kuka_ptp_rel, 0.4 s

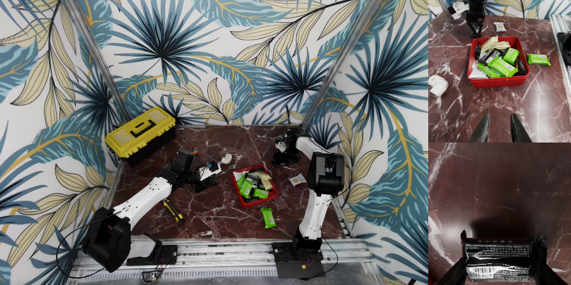R joints -7 121 91 -53 -4 -14, 424 -338 29, 10 5 -99, 15 -99 -4, 71. L joints -29 77 51 -21 41 35, 251 42 173, 12 -83 -55, -99 -16 2, 22. Camera -109 70 895, 62 -3 -78, -2 -100 2

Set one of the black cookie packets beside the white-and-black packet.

R: PTP_REL {A1 -0.41, A2 -2.83, A3 -7.03, A4 7.97, A5 -0.95, A6 -0.26}
R: GRIP(68.6)
L: GRIP(22.3)
